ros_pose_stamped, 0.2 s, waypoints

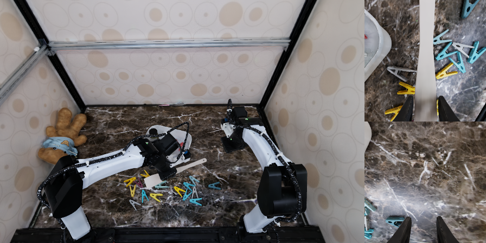R 337 -276 144, 24 6 -97, 27 -96 1, 35. L 237 -15 115, 12 -29 -95, -92 -39 0, 31. Camera -123 -63 883, 64 0 -77, -1 -100 0
right_pose: {position: {x: 0.3370, y: -0.2762, z: 0.1443}, orientation: {x: -0.982, y: -0.138, z: -0.126, w: 0.013}}
right_gripper: {position: 0.0349}
left_pose: {position: {x: 0.2374, y: -0.0148, z: 0.1146}, orientation: {x: 0.823, y: -0.545, z: 0.134, w: 0.088}}
left_gripper: {position: 0.0312}

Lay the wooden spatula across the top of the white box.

right_pose: {position: {x: 0.3363, y: -0.2761, z: 0.1441}, orientation: {x: -0.983, y: -0.138, z: -0.124, w: 0.014}}
right_gripper: {position: 0.0353}
left_pose: {position: {x: 0.3165, y: -0.0162, z: 0.1341}, orientation: {x: 0.912, y: -0.370, z: 0.162, w: 0.066}}
left_gripper: {position: 0.0246}
